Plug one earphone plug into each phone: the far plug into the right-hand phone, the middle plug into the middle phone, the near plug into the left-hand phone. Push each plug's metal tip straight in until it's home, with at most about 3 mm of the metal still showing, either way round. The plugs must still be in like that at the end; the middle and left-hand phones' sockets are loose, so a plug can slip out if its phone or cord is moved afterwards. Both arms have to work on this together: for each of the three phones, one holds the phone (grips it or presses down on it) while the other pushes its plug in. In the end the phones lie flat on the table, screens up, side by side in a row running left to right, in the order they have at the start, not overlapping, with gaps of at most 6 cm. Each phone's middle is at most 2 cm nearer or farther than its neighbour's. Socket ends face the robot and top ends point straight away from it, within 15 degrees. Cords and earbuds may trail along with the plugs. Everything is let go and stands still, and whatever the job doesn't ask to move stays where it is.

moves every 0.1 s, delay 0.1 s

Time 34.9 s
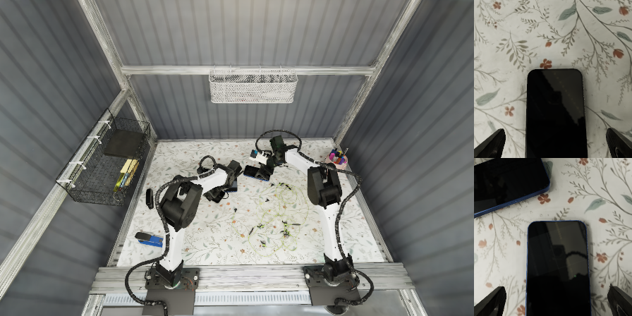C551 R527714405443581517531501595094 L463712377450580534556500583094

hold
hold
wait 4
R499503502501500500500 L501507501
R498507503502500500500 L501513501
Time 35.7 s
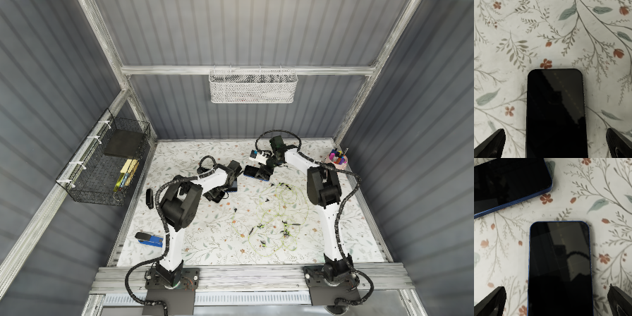C551 R526715404443581516530502595094 L463713377450580534556500583094

R497510504 L501516501
R496512504502500501500 L501517501
R497514502 L501517501
R498515500 L500518501
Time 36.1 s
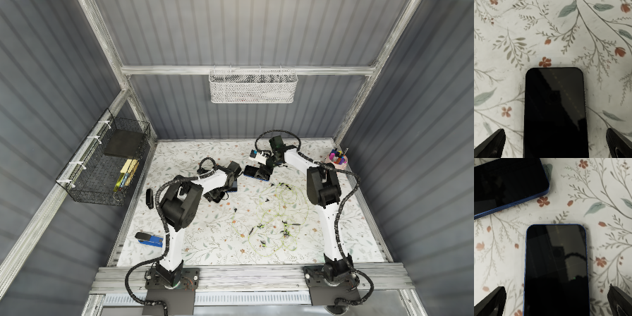C551 R526715406443580518530500595094 L463714377451580535556498583094

R499516499 L500520500
R499519498 L500521500
R499520497 L500523499497499501500
R500517497 L499520499497499502500
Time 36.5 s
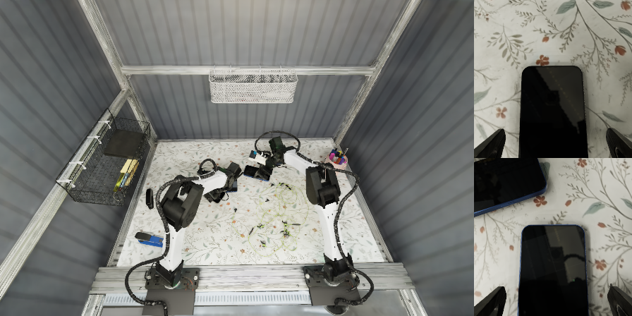C551 R525717407442580519530499595094 L463716378452580536556497583094

R500513497 L499517499497499502500
R499510498 L499514499
R499509497 L499513499
R500509497 L499512499
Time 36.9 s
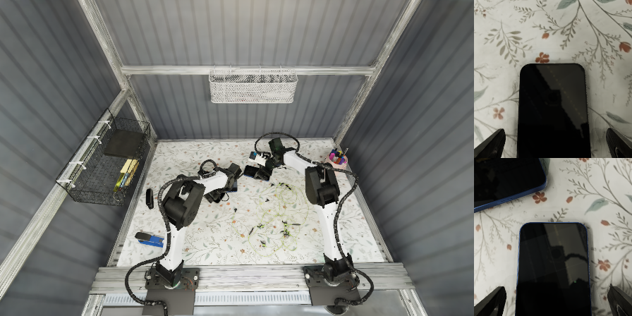C551 R525719407442580519530499595094 L463718378451580535556498583094

R500509497 L499512499
R500506498 L500510499
R500503499 L500505501
L501500502
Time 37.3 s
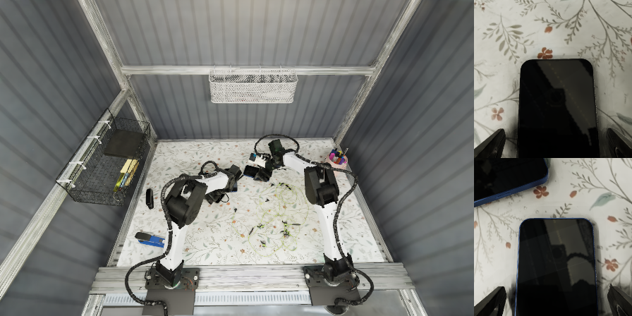C551 R525721406443580518530500595094 L463721377450580533555501583094

L501498502
L501498502
L501498502
L501498502
hold
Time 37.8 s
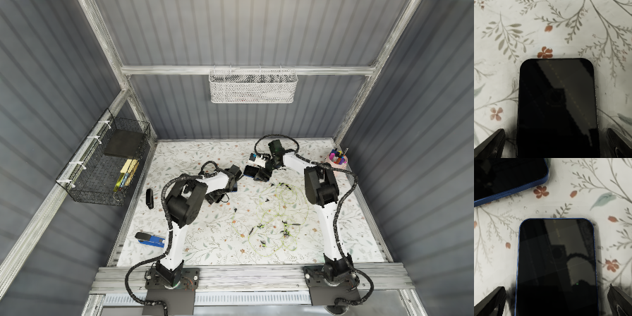C551 R525721406442580518530500595094 L463721377450580533555500583094

hold
hold
hold
R500499500501500500462 L500500500500500500463
R500499500501500500462 L500500500500500500463
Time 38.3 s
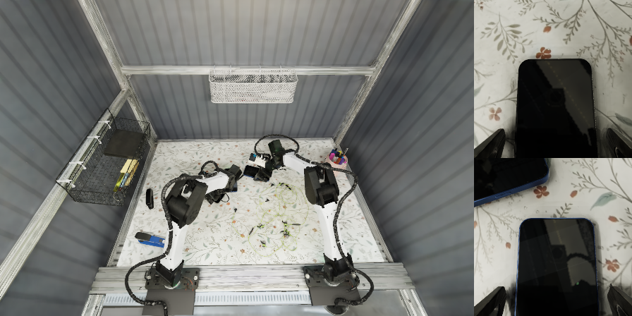C551 R525721406443580518530500596085 L463721377450580533555500583085

R500498500501500500480 L500500500500500500481
R500498501501500500485 L500500500500500500486
R500498500501500500485 L500500500500500500486
R500498500501500500485 L500500500500500500486
R499483499501505500490 L501484503500505500490
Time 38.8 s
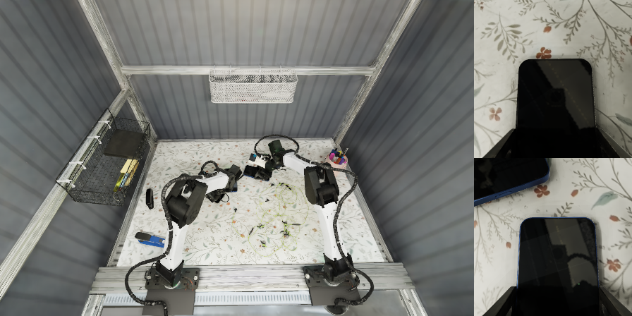C551 R525721406442580518530500596071 L463721377450580533555500583071

R499468498500509500490 L501468506500509500490
R497467495500517500490 L501466511500516500490
R496465496501522500490 L502465516502522499490
R495465501504526501490 L504471519502526498490
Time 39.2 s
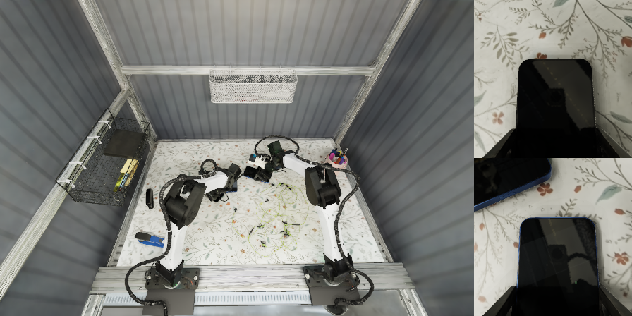C551 R525721402445581518537504593071 L463718379451580536561502579071

R495465509507528501490 L505482518501528499490
R497468514508530502490 L507490518500529499490
R498469515509531502490 L509491519501530499490
R499470515509532502490 L510488521503531498490
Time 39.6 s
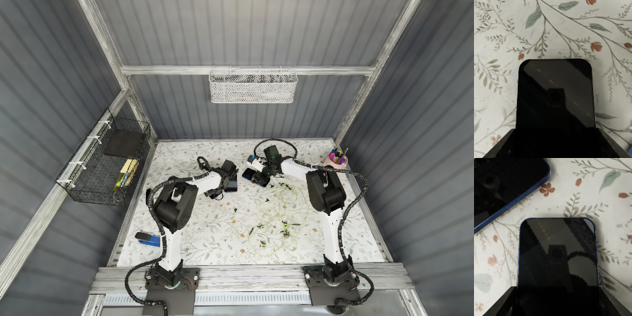C551 R523719397453584528557506582071 L462715382460581543578504563071

R498469516510532502490 L512484524505531497490
R498468516510532502490 L513483526506531496490
R498468516510532503490 L514482527506532496490
R500468515510532503490 L514484526506532496490
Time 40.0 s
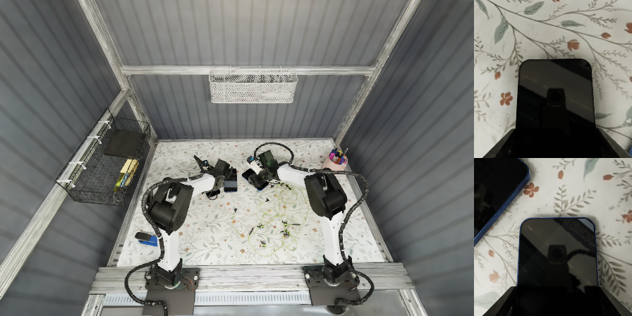C551 R522720395464585538577504564071 L462717387473582550591506541071

R501469515510533503490 L515484526507532496490
R501469514511532502490 L516491524507531496490
R502470514511530502490 L517496522508528495490
R503471514510526502490 L517499520508523496490
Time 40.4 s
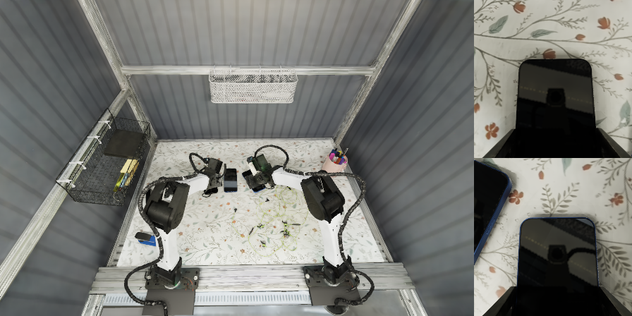C551 R520720393476585547590502543071 L462719391487584553598505517071

R504473513510527502490 L516497516507517496490
R504475512509529502490 L514496513506512496490
R503479512509525501490 L512494509506508496490
R502482513509521501490 L510493508506506497490
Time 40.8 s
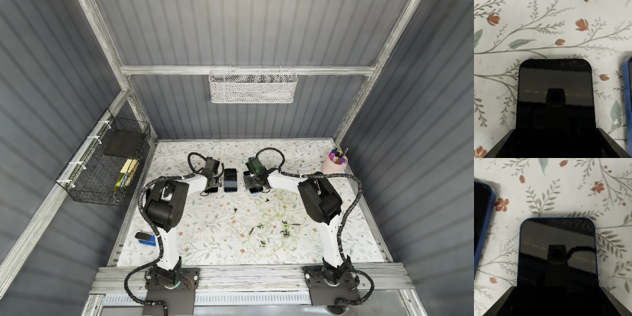C551 R519720392487584552597501523071 L464720393495583556600503505071

R503485515508517501490 L508494508505505497490
R505490516507515500490 L508494508505505497490
R504493515507514500490 L507494507505504497490
R503494513507513499490 L505494506504502498490
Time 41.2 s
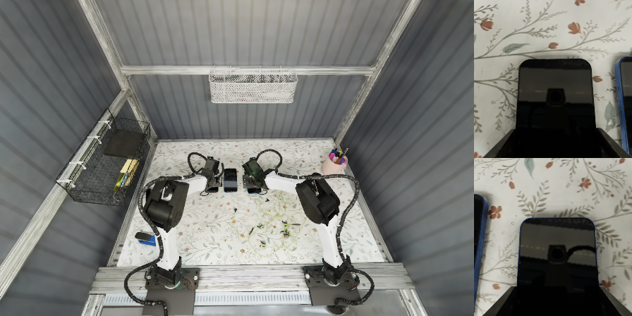C551 R519720392493583555599502510071 L465720394498582557600502501071

R501491513507510499490 L503495504503501498490
R501489514507508499490 L501495503
R502488514506506499490 L501496502
R503488514506505499490 L499497500
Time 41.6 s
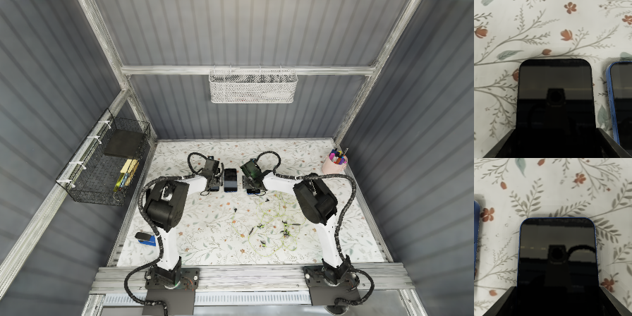C551 R519721391496583556600502505071 L466719395500580560600500500071

R503488514506505499490 L499498500
R503488514506505499490 L500498500
R503489512505504499490 L500497500
R503491509504503499490 L500497500
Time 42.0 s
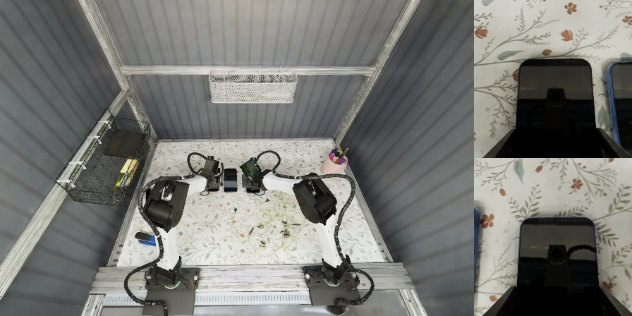C551 R519720393498582558600501502071 L466719395500580560600500500071

R502494505503502499490 L500497500
R502498502 L500498500
L500497500
L500498500
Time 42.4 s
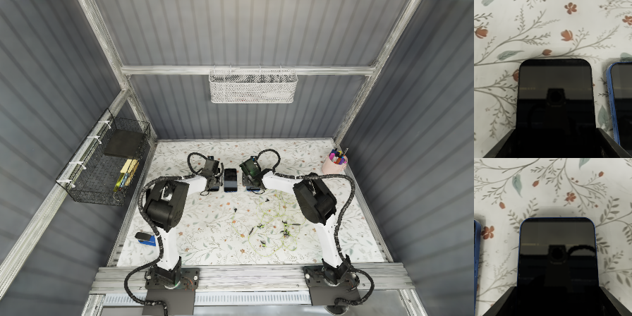C551 R520718395500580560600500500071 L466719395500580560600500500071

L500498500
L500498500
L500498500
L500498500
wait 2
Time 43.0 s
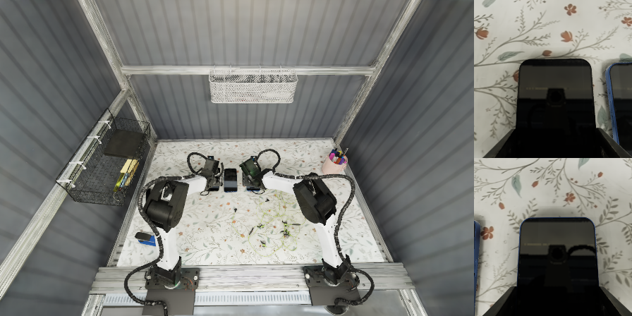C551 R520718395500580560600500500071 L466719396501580560600500500071

hold
hold
hold
R496504500 L497503499
R492507500 L495505499
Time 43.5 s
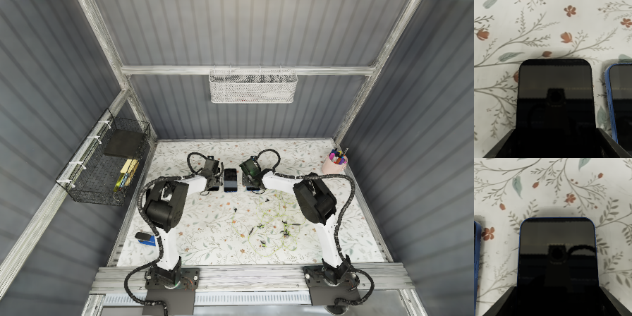C551 R520718395500580560600500500071 L466718396501580560600500500071

R492510500 L495508499
R493511500 L496510500
R494506501 L499507502
R494500502 L501505503
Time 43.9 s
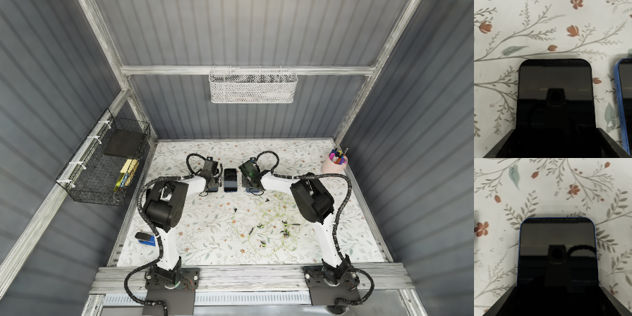C551 R519721395500580559600499500071 L465720395500581559600500501071

R495499502501500500514 L501505503501500499514
R496500501500500500513 L501505502501500500514
R496500501500500500510 L501505502501500500511
R497502499 L500508499
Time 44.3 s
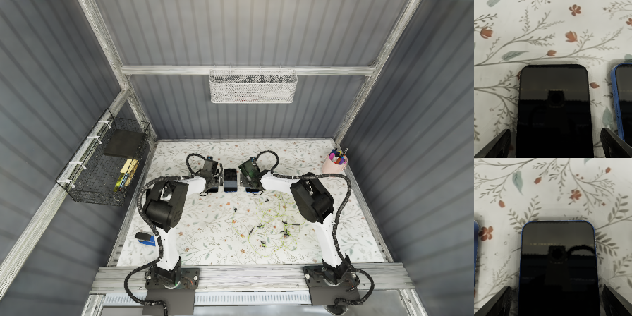C551 R518720396500579561600500500083 L465719396500579561600499501084

R498505497 L499509497
R499505497 L499510496
R501480497 L499485496497500501500
R501454498 L499460497
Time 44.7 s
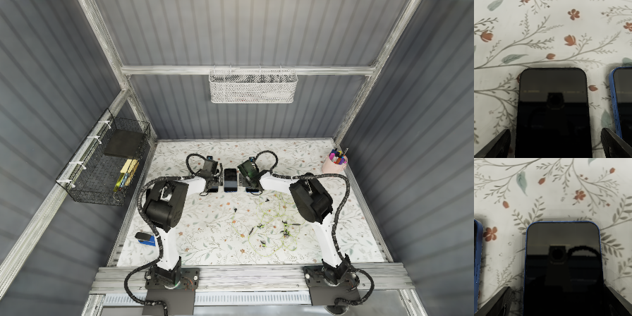C551 R517721395500580561600500500083 L465719396501579562600499501084

R502448499 L499453498
R503449498 L501449502
R501463485502492501460 L499468501501508500460
R497478474503484501460 L497489497498516501460
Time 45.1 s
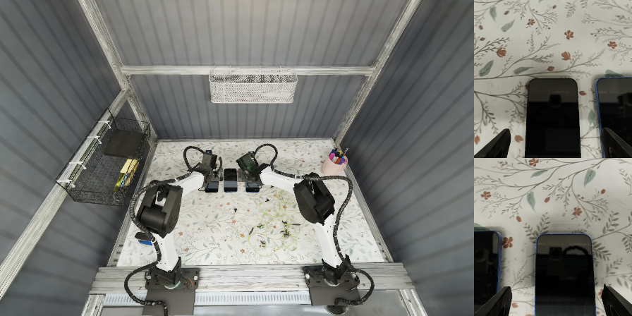C551 R516711397500580561600500500073 L465707397501578563600499500074

R494489465503477502476 L496498496497523501460
R486491465504472504495 L498498497498526501460
R481488469506470506500 L502497497499529500466
R478484472508469508500 L506495497500531499488
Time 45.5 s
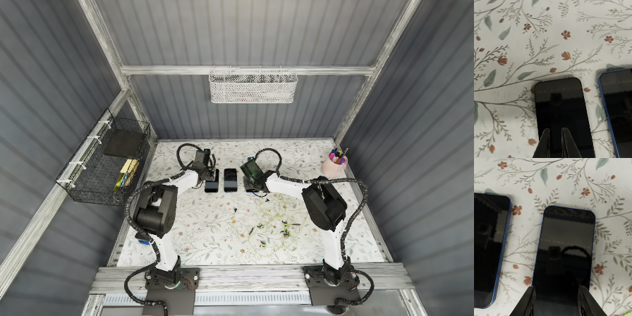C551 R517712386490580559598499518040 L462707397510579560599500484006

R477482472508469508500 L507494497501532499500
R476482471508469508500 L507494498501532499500
R476483470508468508500 L508495499501532499500
R477485468508468508500 L508494501501532498500
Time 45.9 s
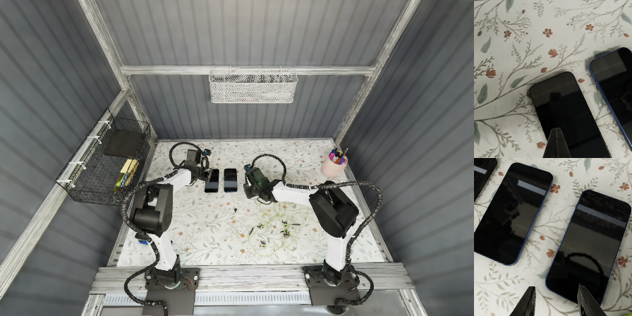C551 R513712377472577557590501543039 L461707397525579556591500460000

R478486467508468508500 L508498501501532498500
R478485466508468509500 L507503498499532498500
R478485465508468509500 L508505495498533498500
R478484464508467509500 L508504494498533498500
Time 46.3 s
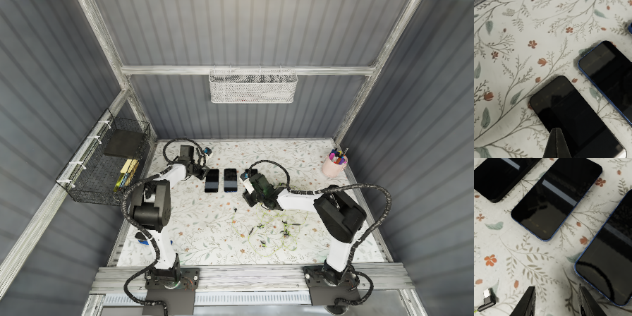C551 R509713368455574550576502566039 L460705399538578549578502437000

R478485463508467509500 L508503494498532498500
R479486462508467509500 L508503492498532497500
R478493467507471508500 L508504491498530497500
R477498473507475508500 L508505489497526496500
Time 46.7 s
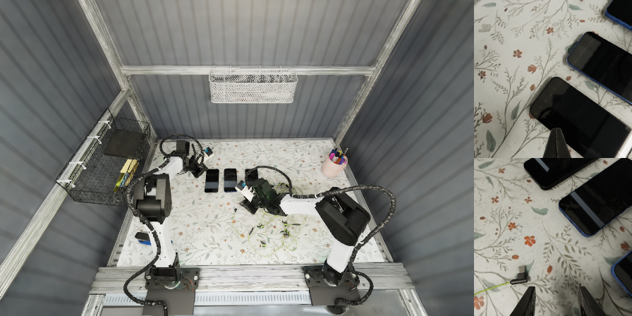C551 R504714358440571538555502583039 L459705401549578538558504418000

R479501479506479507500 L508505488496522496500
R484507482504483505500 L508503489496518496500
R491508484501488503500 L507504491496520496500
R495503487501491503500 L506504492496524495500
